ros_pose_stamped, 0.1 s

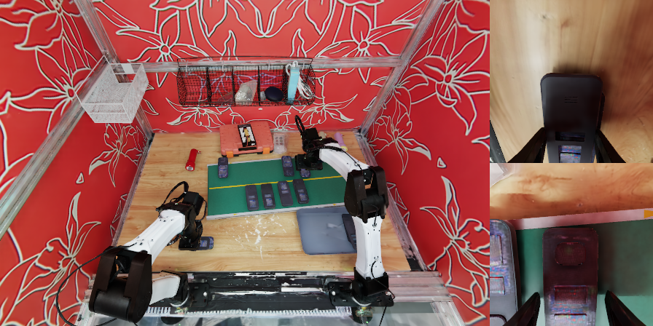R 502 -196 44, 32 0 -95, 1 -100 0, 66. L 169 271 26, -4 3 -100, 100 1 -4, 47. Camera -99 63 864, 61 2 -79, 0 -100 -2
right_pose: {position: {x: 0.5017, y: -0.1960, z: 0.0445}, orientation: {x: 0.987, y: 0.008, z: 0.163, w: 0.000}}
right_gripper: {position: 0.0656}
left_pose: {position: {x: 0.1685, y: 0.2715, z: 0.0259}, orientation: {x: -0.702, y: -0.711, z: 0.005, w: 0.024}}
left_gripper: {position: 0.0468}

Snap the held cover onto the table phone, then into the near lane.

right_pose: {position: {x: 0.5026, y: -0.1941, z: 0.0434}, orientation: {x: 0.986, y: 0.007, z: 0.166, w: -0.001}}
right_gripper: {position: 0.0650}
left_pose: {position: {x: 0.1657, y: 0.2676, z: 0.0071}, orientation: {x: -0.705, y: -0.708, z: 0.014, w: 0.026}}
left_gripper: {position: 0.0025}
